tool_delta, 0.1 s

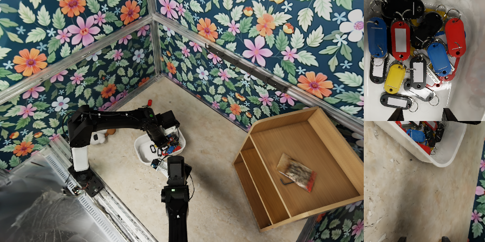R -1 852 333, 10 74 67, 41 -64 65, 32. L -95 922 487, 14 99 8, 60 -2 -80, 33. Camera 1010, 0 83 56, 100 0 0

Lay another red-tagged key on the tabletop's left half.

R470499475495481536501 L495496497502499500501
